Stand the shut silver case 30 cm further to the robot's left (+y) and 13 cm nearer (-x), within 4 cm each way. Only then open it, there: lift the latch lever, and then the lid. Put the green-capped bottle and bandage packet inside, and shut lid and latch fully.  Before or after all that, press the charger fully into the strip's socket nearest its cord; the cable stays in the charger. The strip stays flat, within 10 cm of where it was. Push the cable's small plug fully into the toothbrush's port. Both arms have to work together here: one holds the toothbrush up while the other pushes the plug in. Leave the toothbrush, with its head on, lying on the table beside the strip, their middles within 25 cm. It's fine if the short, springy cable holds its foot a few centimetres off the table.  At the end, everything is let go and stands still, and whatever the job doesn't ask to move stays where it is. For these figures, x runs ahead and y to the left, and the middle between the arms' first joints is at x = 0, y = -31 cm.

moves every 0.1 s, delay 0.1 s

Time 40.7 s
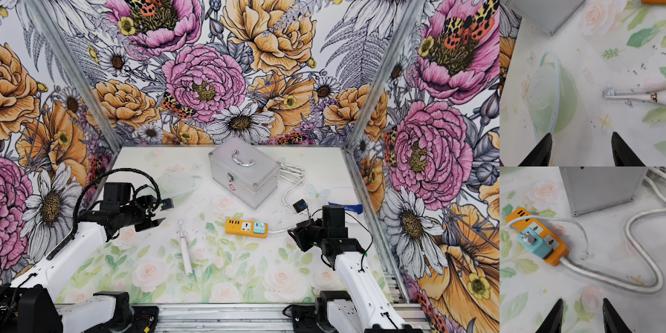C549 R540694346451570552580511559039 L427686359536575556528548417057

R486487502498461513500 L513507476491523516500
R487487505499464514500 L512507477491523516500
R487488506498466515500 L511507477491523516500
R488488506497467516500 L511507477491523517500
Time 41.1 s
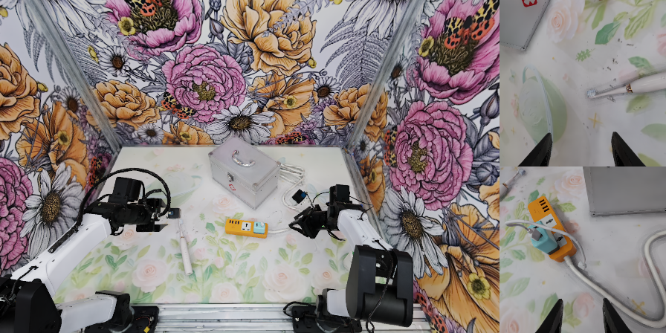C549 R541694353435570529556519580039 L432687354535583543501545411057

R490487506496469517500 L510507477492522517500
R491486504494470517500 L510508477492522517500
R491485502493472517500 L508509477491522517500
R491483502491473517500 L508509478491522517500
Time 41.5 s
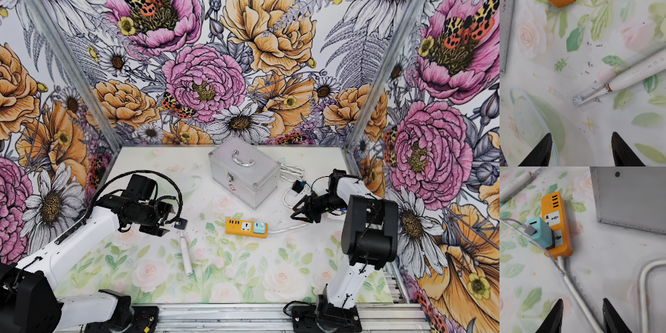C549 R542696362426567506529524593039 L437689349529591531474539411057

R490482493491481516500 L507508478491522517500
R489481484491489514500 L507508477491522517500
R488480477491496512500 L506508477491521517500
R489481482492499510500 L506509477491521517500
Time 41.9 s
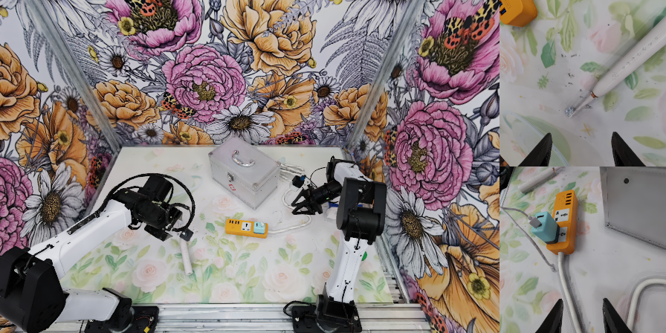C549 R542696365423563490509527596039 L441691345520596520450528418057

R490483487493501509500 L505509477491521518500
R490484488493501509500 L504508478491521518500
R491485490494502508500 L503507478491521518500
R492487492495502507500 L503507478491521518500
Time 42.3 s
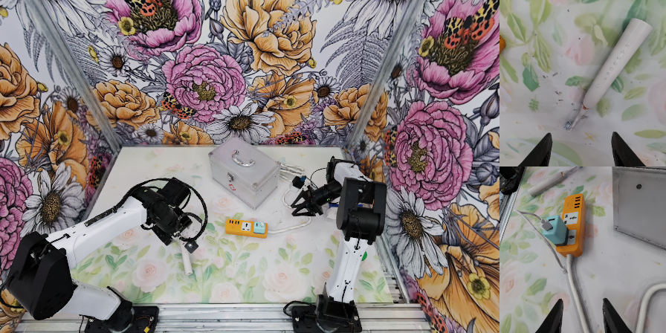C549 R541695363421560487506529595039 L445694340508599512430514430057

R495491494496502505500 L502506478491520517500
R497494496497501503500 L500506479491518516500
R498497497 L497504482492515514500
R499499498 L494502485493510511500
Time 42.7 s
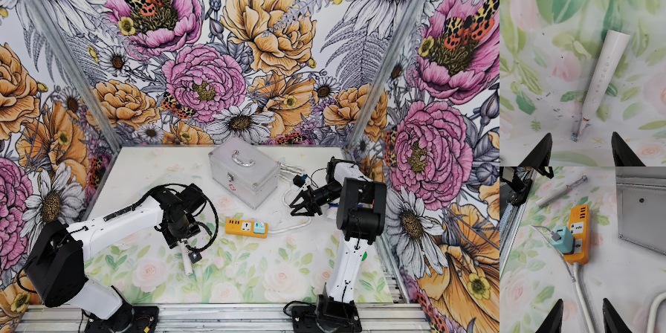C549 R540692362418556486506532594039 L449696337498600508418503443057

L494501486494509510500
L495501486494509510500
L498502484493511511500
L498502484492511511500
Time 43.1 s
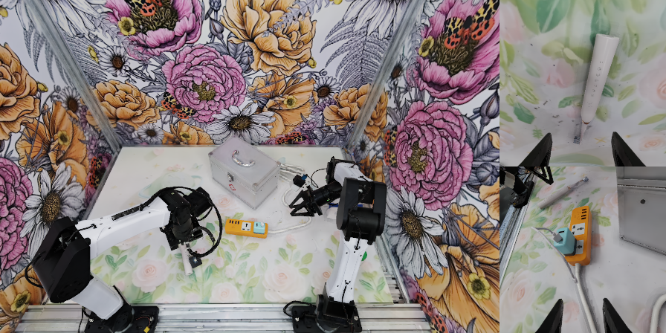C549 R540692361418555486506534594039 L450698335490599507412495452057

L496501485493509510500
L493499488494506508500
L491498489494504507500
L491498490494502506500
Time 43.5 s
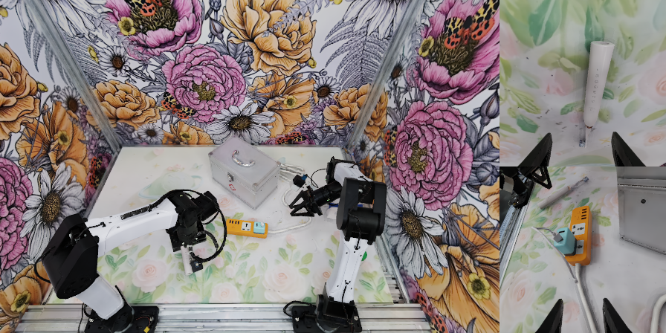C549 R540692361418555486506534594039 L452698333486599506409490459057

L491499490494502505500
L491499490495502505500
L492499491495502504500
L494499493496501503500
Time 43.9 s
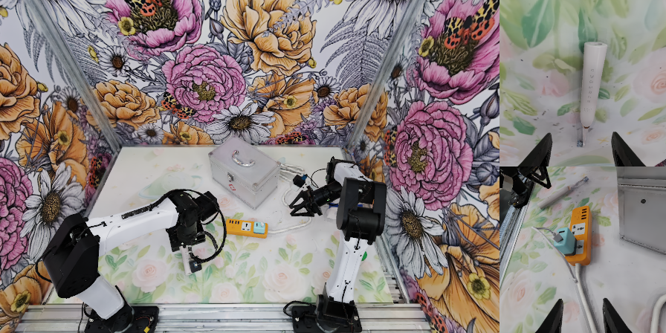C549 R540692361418555486506534594039 L451698333483599504409486460057

L497500495498501502500
L499500497
hold
hold
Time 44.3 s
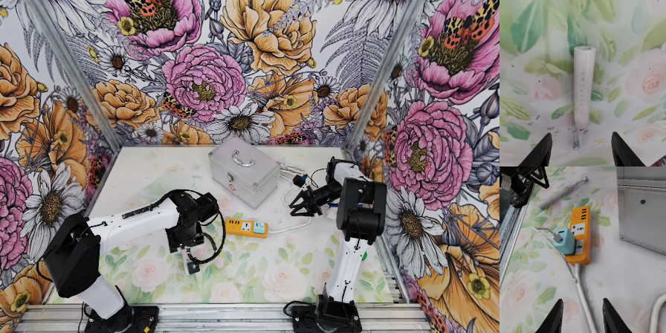C549 R540692362418555486506533594039 L450698331481598502409483462057

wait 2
R494504495500502500500 L497515500500499500492
R488507490501504500500 L494530501500499500492
R488506491502504500500 L494531500500499500495
R485505497503504501500 L495532503
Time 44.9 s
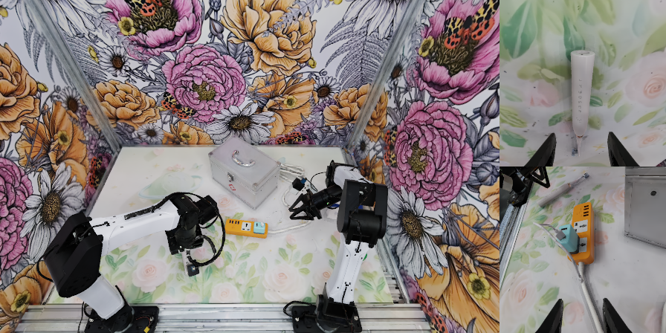C549 R539694358418556487508534594039 L448702330480598501409482462049

R484506502504504502500 L498530507502500498500
R483507503502504503500 L497530507502499498500
R483506505502503503500 L496528506
R484504508502503503500 L498518506502499498500
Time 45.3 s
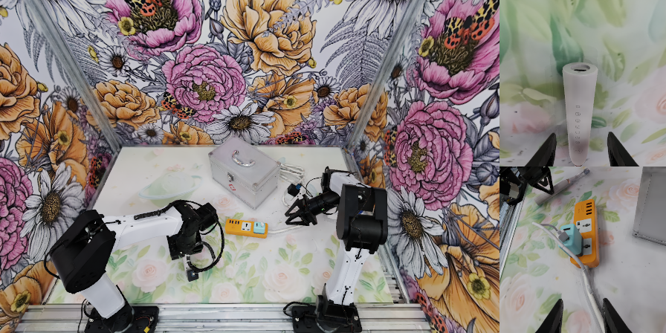C549 R535696355419558489510533594039 L447711329479598500409481463049

R484504506502502503500 L499510506502499498500
R488501506502502504500 L499505505
R491499506502502504500 L498504503
R494497506502502504500 L497504502
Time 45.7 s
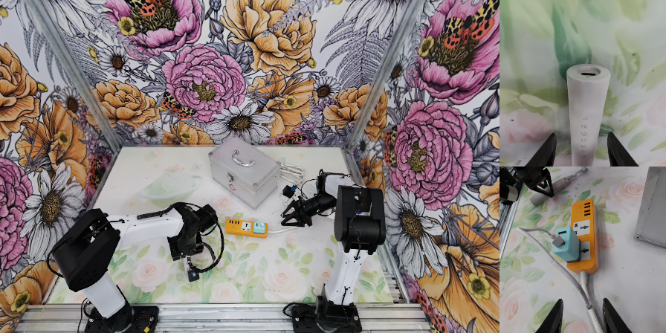C549 R532699356419558490511532594039 L447713330481598502409483463049

R495496505501502504500 L496504502
R495495504501501504462 L497504501500499500464
R495495503501501504462 L498503500500500500464
R495496503501501503485 L499502500500500500481
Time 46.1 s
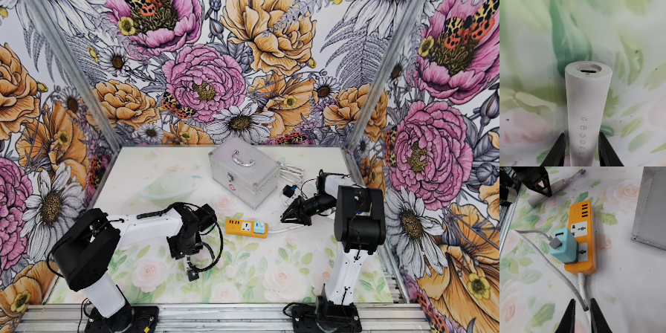C549 R531698357419557491512531594011 L447714331481598502409483462027

R496497502500500502495 L500501500500500500489
R498499501500500501495 L500501500500500500489
R499499500500500501495 L500501500500500500489
hold
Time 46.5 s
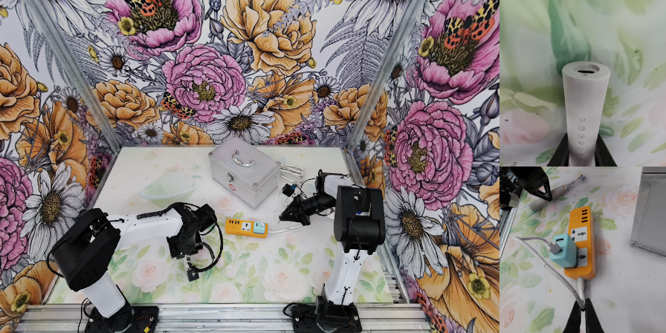C549 R530698357417556492512531594006 L447714331481598502409483462023

hold
R501498497495505500495 L500486499498494499490
R501495494491510501495 L500471499496489498490
R501495493491511501495 L501469499495488498490
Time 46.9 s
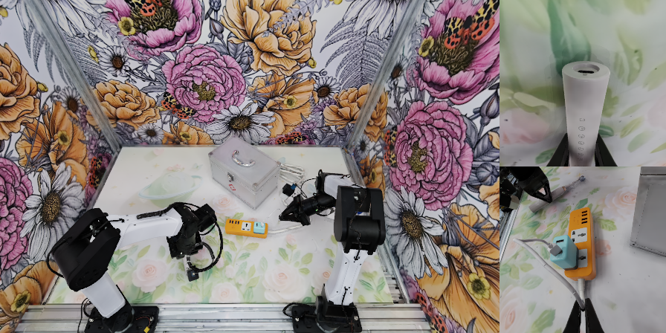C549 R530697357417555492513533593006 L446714331481598501410483461023

R502493493490514501495 L508463497494484497490
R502493494488516501495 L512461492492480497490
R502492493485519501495 L519465488489476497490
R503492494484520502495 L523472486488473497490
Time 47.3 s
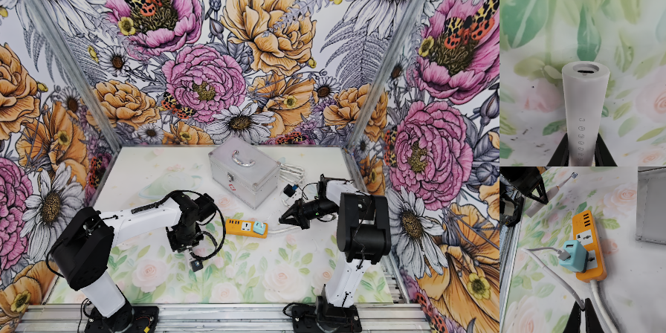C549 R529695353416554497524543587006 L449705333485599495415484449023

R503492494484521502495 L526482483486471497490
R503493494483521502495 L529485481485471497490
R502492494483522502495 L533484482486471496490
R502492496483522502495 L535483483487471496490
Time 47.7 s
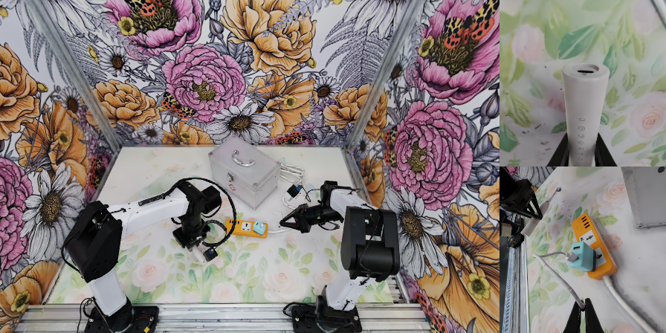C549 R529692349415553505539556573006 L456701332491598482430480431023

R501493496483522502495 L537482482487472496490
R502494497483522503495 L537482482487472496490
R501494497483522502495 L538482483486471495490
R501494498483522502495 L538482483486471495490
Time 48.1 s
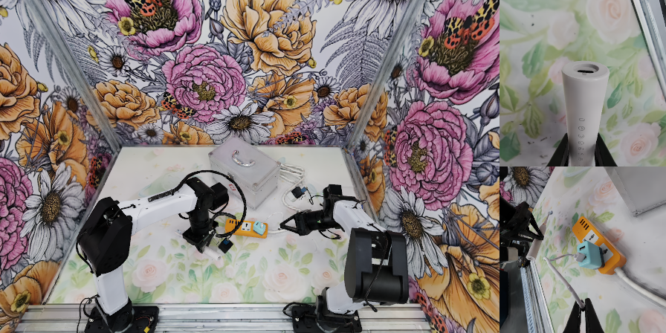C549 R529688345416553513551568553006 L466699329500596471449476418023

R500495498484522502495 L539482484486471495490
R501497498483522501495 L541481484486472495490
R500499498483522500495 L542481485486472495490
R500499500483522499495 L543481487487472494490
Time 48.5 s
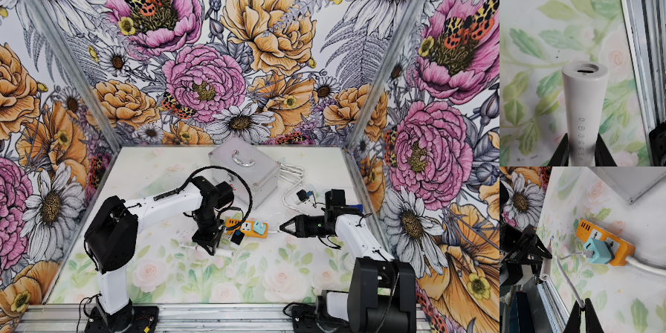C549 R528685341417552521556577530006 L475698327512592463471468410023

R500500500483522498495 L544481488487471493490
R501500501483523498495 L545481490488471493490
R502501502483524498495 L546480491488471493490
R502501502484524498495 L547480491488472492490
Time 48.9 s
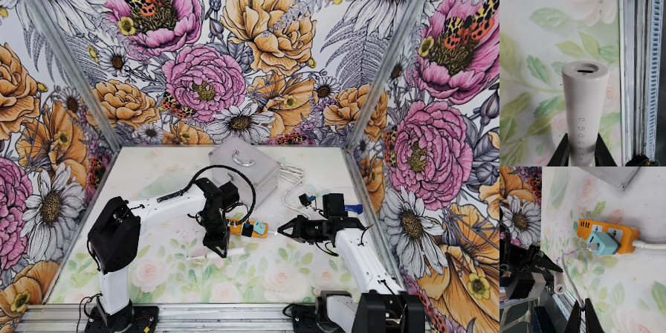C549 R526682338420555526558581506006 L484696324524588459494459409023

R502502503485523498495 L545480493489476492490
R503502505487521497495 L541481496491480493490
R504503507489519497495 L536482497492484494490
R506504509493515497495 L529484498494489494490
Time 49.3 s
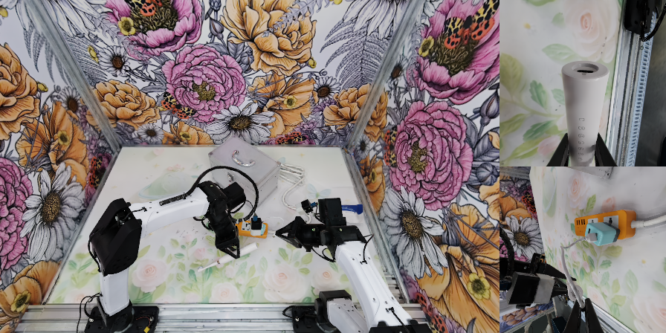C549 R524681335424558530556581485006 L493694323535584459511453412023

R506503509495514497495 L527485501496493494490
R506503509496512496495 L525485502497496494490
R505502508497511496495 L524484503498498495490
R505502508498510496495 L523484501499499495490
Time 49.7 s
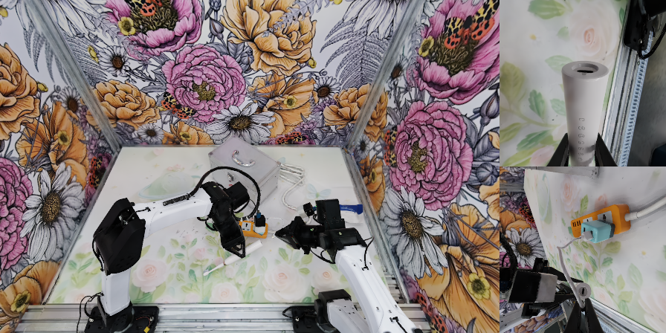C549 R524681334427561532554579471006 L498694324539583459519450416023

R505501508498510496495 L522484500499500495490
R505501508499510496495 L519485499498500495490
R505501509499509496495 L518486499498500496490
R506501510501508496495 L514487497498500496490
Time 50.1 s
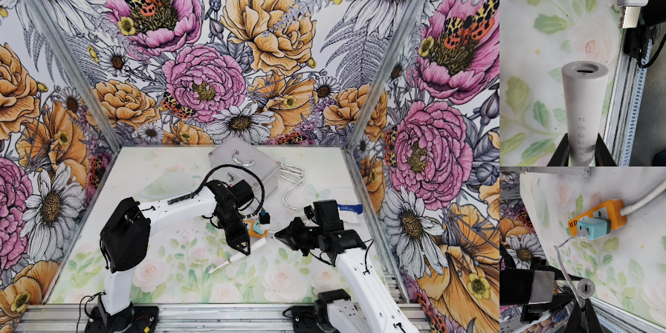C549 R523681333429563533552577463006 L502694326540582460519450415023

R506501511502506496495 L512486495498500496490
R506500512503505496495 L511486494498500496490
R506500511504504496495 L511486494498500496490
R505500511504503496495 L511486494498500496490
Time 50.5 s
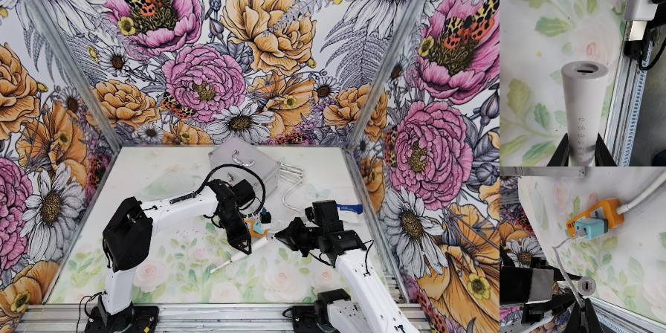C549 R523681333430564533551576460006 L502694326540582460519450416023

R504499511504503497495 L511486495498500496490
R503498509504502498495 L509487496499501496490
R501498507503501499495 L506491498499500497490
R500498504 L502495499
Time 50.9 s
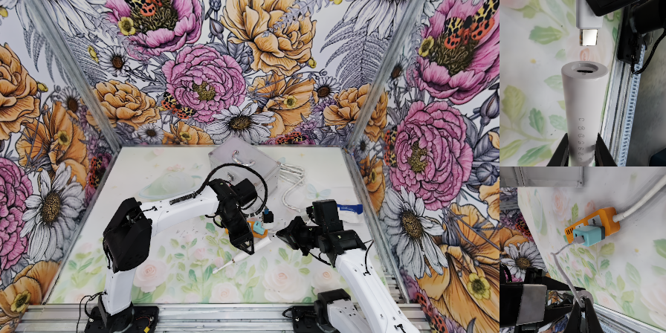C549 R525682335434565536552575460006 L505691325542581459518448416023

R500498502 L500498499
R500498501
hold
hold
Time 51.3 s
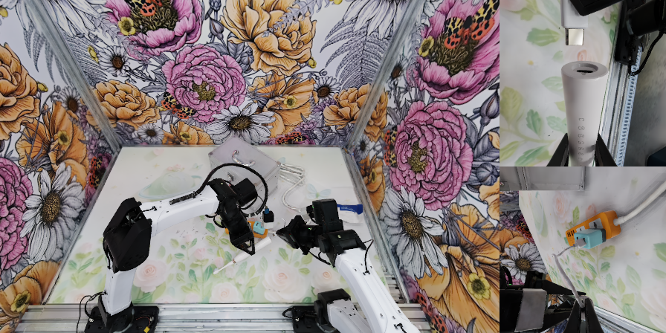C549 R525681335434565537552576460006 L505691325543580458518447417023

R499498500
R499498500
R499498500
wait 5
R498500497498497502495
R497501494496494504495
R497502494496494504495
R498503494497496503495
R498502494498497502495
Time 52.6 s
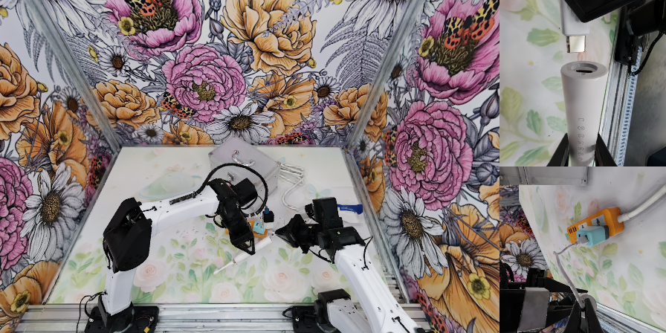C549 R524681335431564534552576461006 L505691325543580458518447417023

R499502495
R500502495
R500503495
R501503496
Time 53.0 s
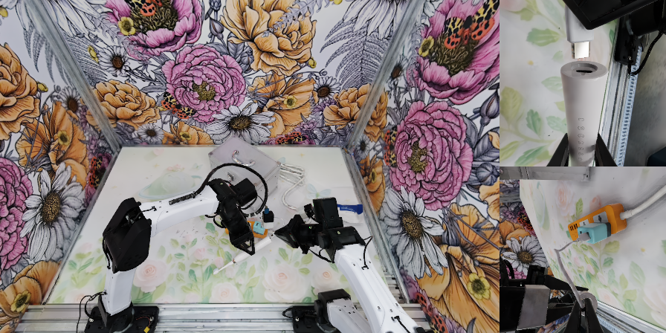C549 R523681335430563533552577462006 L505691325543580458518447417023

R501503497
R501503498
R500502498
R500502499
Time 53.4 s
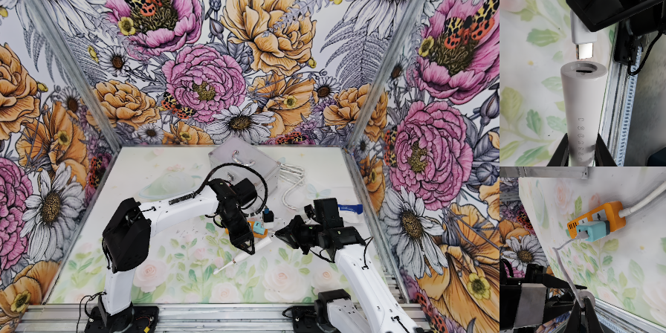C549 R523681334429563532551577462006 L505690325543580459517447417023

R500502499
hold
hold
hold
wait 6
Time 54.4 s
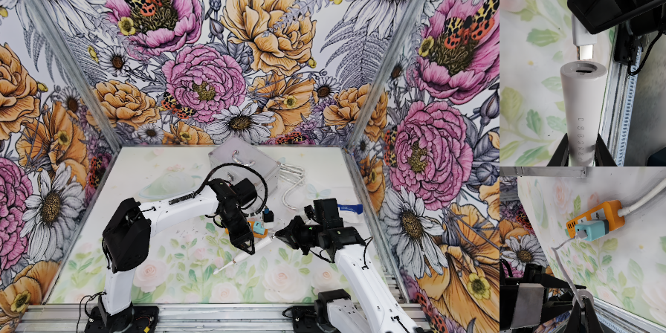C549 R523682334429563531552576461006 L505690325543580459517447417023

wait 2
R500501500501502499495
R499501499502504498495
R498502499502504498495
R495501500502503499495
R497501503501503499495
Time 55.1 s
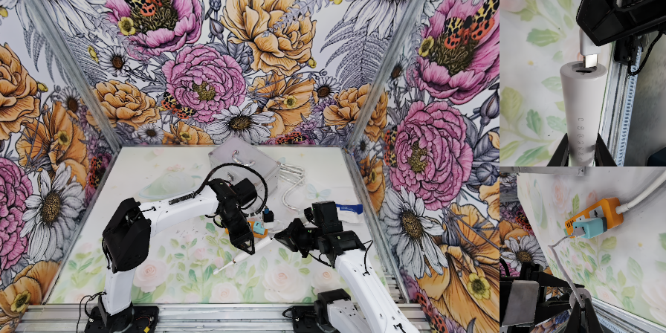C549 R523682332430564533551576461006 L505691324543580459518447417023

R498501502
L502499501
L502499501
L502499501
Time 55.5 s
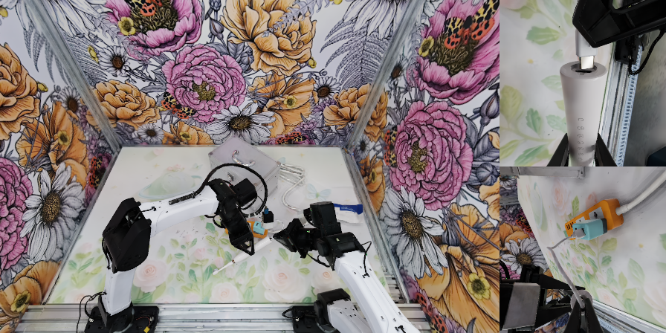C549 R522683333431564534551576460006 L505691324543580458518447417023

L502499501
L501499501
L501499501
hold
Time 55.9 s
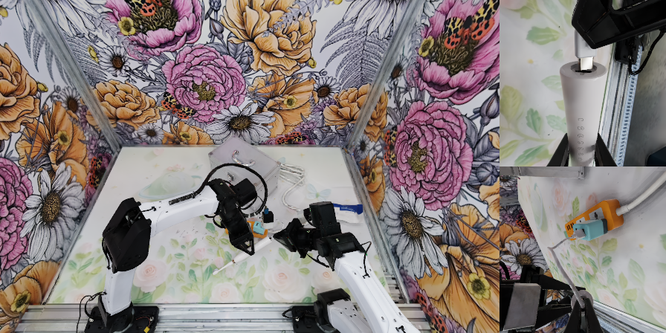C549 R522682333431564535551576460006 L505691324543580458518447417023

hold
hold
R496502497499499501496 L505497503501500497490
R492504493497498501496 L509494506503500495490
R491505490496497502496 L513491509504500492490
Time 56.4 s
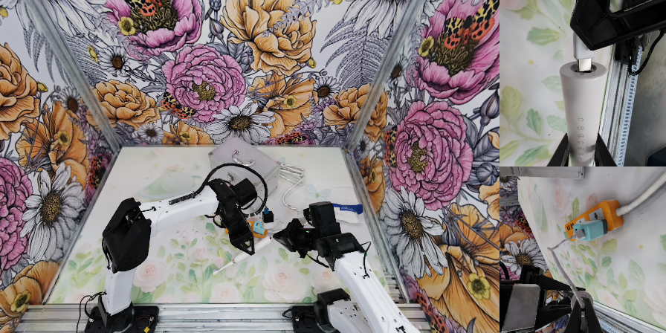C549 R522683333432564535551576460006 L505691324543580459518448417023

R491505487494496503496 L518489511505500490490
R492504487494496504496 L519488512505501489490
R493504487494495504496 L519488511505501489490
R493503488494495503496 L519488511505501489490
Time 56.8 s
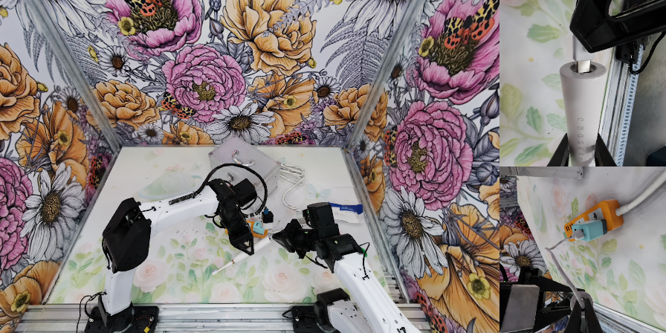C549 R522683333432565536551576460006 L504691324542581458519448417023

R494502490495496503496 L516490509504501491490
R495502492496496502496 L513492508504501492490
R496501493497497502496 L511493507503501494490
R496500495498497502496 L509495505502500495490
R497500496498498501496 L507496504502500496490
R498499498499498501496 L505498503501500497490
R498499499 L503499502501500498490
R498499499 L503499502
R498499499 L503498502
R498498499 L503498502
R498498498 L504498502
R498498498 L504498502
R498498498 L504498502
R498498498 L504498502
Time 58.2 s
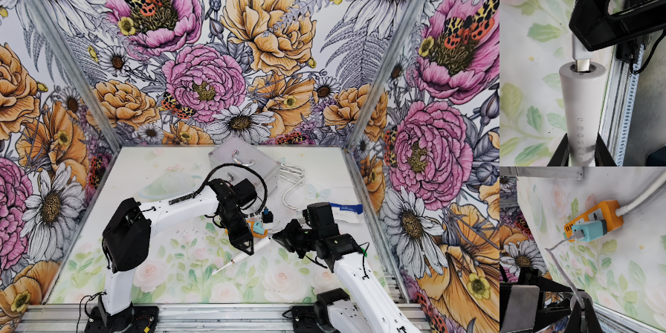C549 R522683333432565536551576460006 L504691324542581459519448417023

R498497498 L504498502
R498497498 L503498502
R498498498 L503498502
R499498498 L503498502
